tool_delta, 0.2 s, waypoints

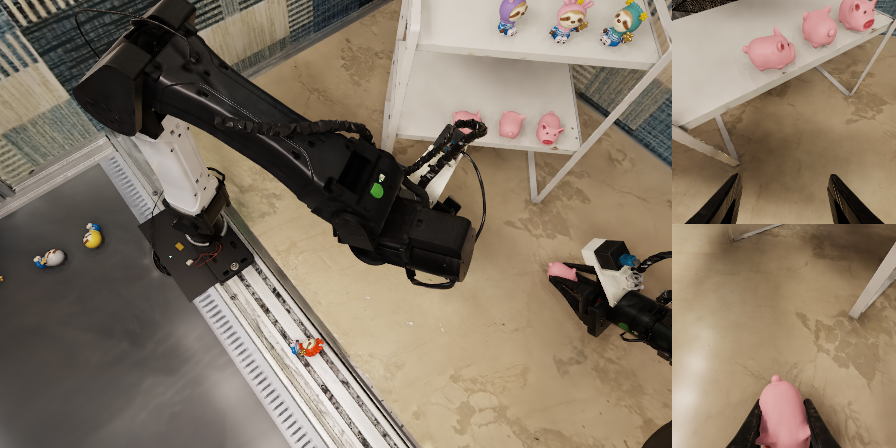R 369 662 219, -51 52 69, 79 -3 61, 29. L 133 534 305, 50 56 66, 78 4 -62, 60. Camera 700, 0 91 42, 100 0 0

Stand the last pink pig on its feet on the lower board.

R547492500491502498496 L466493475488489512501
